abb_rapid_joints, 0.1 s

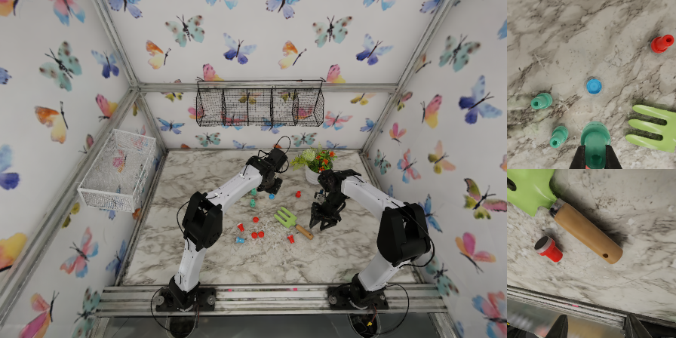R joints 15 98 73 -77 -20 17, 231 -185 103, -28 29 -91, -13 -96 -26, 42. L joints -41 121 112 -58 -5 -10, 385 -6 149, 36 -18 -92, -50 -86 -3, 16. Camera -128 75 887, 64 -1 -77, -1 -100 1
T_ROB_R: MoveAbsJ [14.8,98.5,72.8,-76.9,-19.8,17.0], vmax, fine, tool0;
T_ROB_R: g_MoveTo 42.0;
T_ROB_L: MoveAbsJ [-40.7,120.6,111.8,-58.4,-5.1,-9.7], vmax, fine, tool0;
T_ROB_L: g_MoveTo 16.2;

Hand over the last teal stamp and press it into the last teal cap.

T_ROB_R: MoveAbsJ [21.1,99.5,74.4,-74.9,-16.6,19.7], vmax, fine, tool0;
T_ROB_R: g_MoveTo 42.2;
T_ROB_L: MoveAbsJ [-36.8,125.9,119.9,-61.3,-1.6,-4.1], vmax, fine, tool0;
T_ROB_L: g_MoveTo 0.3;
